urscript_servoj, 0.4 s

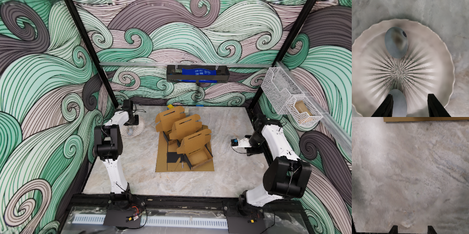R joints -10 90 76 -77 0 -101, 262 -352 141, -1 0 -100, 100 1 -1, 39. L joints 6 117 90 -36 -6 -3, 488 372 82, 44 14 -89, 19 -98 -7, 45. Camera -139 30 882, 65 4 -76, 5 -100 -1
servoj([-0.1804, 1.5665, 1.3286, -1.3516, -0.0020, -1.7622]) # right
rq_move(147) # right
servoj([0.1122, 2.0353, 1.5656, -0.6351, -0.0994, -0.0476]) # left
rq_move(131) # left

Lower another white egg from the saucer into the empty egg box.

rq_move(145) # right
servoj([0.1723, 2.1998, 1.8305, -0.7369, -0.0207, 0.0911]) # left
rq_move(132) # left
